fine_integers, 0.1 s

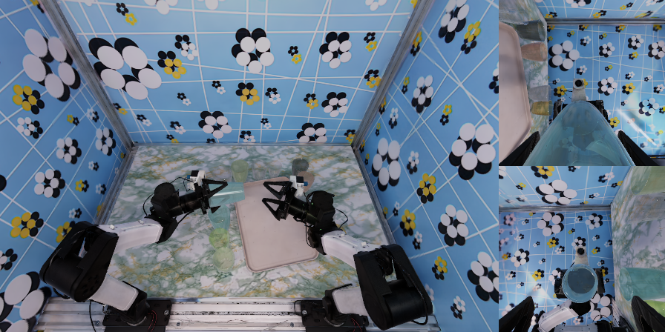R 311 -101 218, 50 86 -1, -2 0 -100, 91. L 318 40 222, 37 -93 0, 0 0 100, 73. Camera -112 -50 876, 63 1 -77, 0 -100 -1
31136,-10097,21788,-15348,4317,-3969,9140,31832,3961,22213,15487,3004,2949,7297

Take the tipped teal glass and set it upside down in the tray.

31136,-10097,21814,-15340,4307,-3991,9140,31843,3955,22183,15500,3020,2934,3178
